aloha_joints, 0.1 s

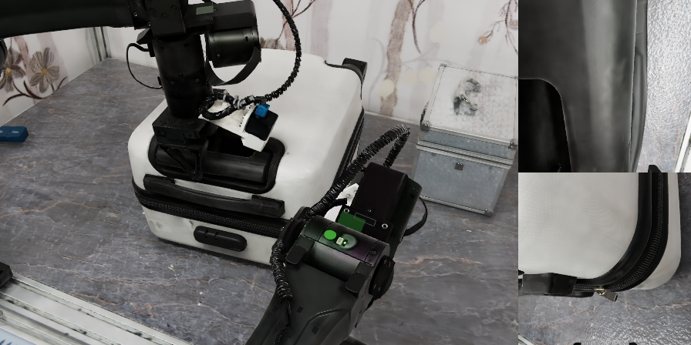R joints -9 18 26 -57 -39 12, 151 -220 152, 59 55 -59, 12 -78 -61, 30. L joints -61 118 124 -89 2 25, 200 -54 205, 5 -9 -99, -100 -7 -4, 51. Camera -301 -367 642, 72 32 -62, 41 -91 0
[-1.059, 2.063, 2.157, -1.552, 0.035, 0.428, 0.53, -0.158, 0.322, 0.452, -1.002, -0.675, 0.215, 0.32]

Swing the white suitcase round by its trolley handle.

[-1.058, 2.072, 2.166, -1.565, 0.034, 0.430, 0.52, -0.158, 0.322, 0.452, -1.002, -0.675, 0.215, 0.31]
